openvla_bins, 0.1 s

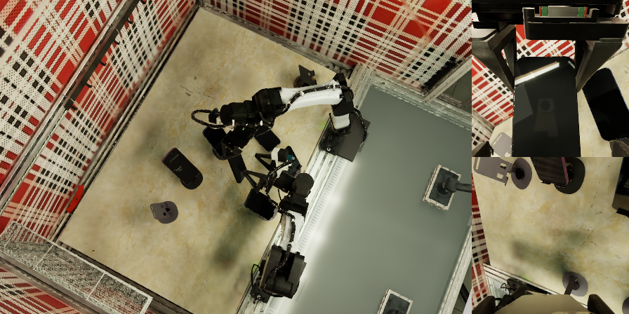R -16 -25 1341, -40 60 69, 42 -55 72, 72. L 56 26 1347, -87 -48 15, 43 -55 71, 93. Camera 1563, 0 -25 -97

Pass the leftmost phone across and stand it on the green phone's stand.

132 120 125 132 123 127 82 129 126 126 129 132 128 255
